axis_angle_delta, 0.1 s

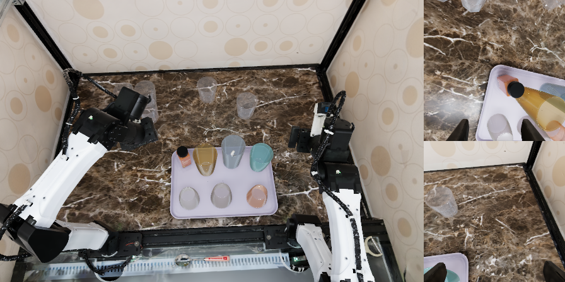R 278 -341 249, 81 -10 -58, -13 -99 0, 93. L 280 151 248, 39 -14 -91, 21 -95 23, 49. Camera -101 -38 942, 46 -1 -89, -4 -100 -1

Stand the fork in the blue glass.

right position: 0.0 0.0 0.0; gripper: 9.3
left position: 1.8 5.2 2.2; rotation: 0.41 -0.89 -0.21 21.4; gripper: 5.0
